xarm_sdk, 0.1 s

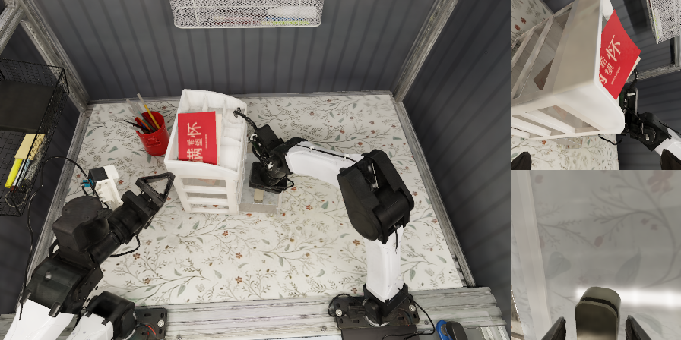R 356 -44 31, 17 27 -95, -14 -94 -30, 40. L 233 180 263, 81 -50 -30, 1 -51 86, 96. Camera -94 -2 851, 53 -3 -85, -5 -100 0
right.set_servo_cartesian([356.1, -43.7, 31.0, -162.6, -6.8, -10.8])
right.set_gripper_position(354)
left.set_servo_cartesian([232.7, 179.6, 263.0, 109.4, -23.9, 50.0])
left.set_gripper_position(840)

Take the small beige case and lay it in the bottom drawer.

right.set_servo_cartesian([353.5, -47.7, 32.2, -162.9, -6.2, -10.8])
right.set_gripper_position(358)
left.set_servo_cartesian([231.9, 182.7, 264.8, 109.6, -24.7, 50.7])
left.set_gripper_position(844)
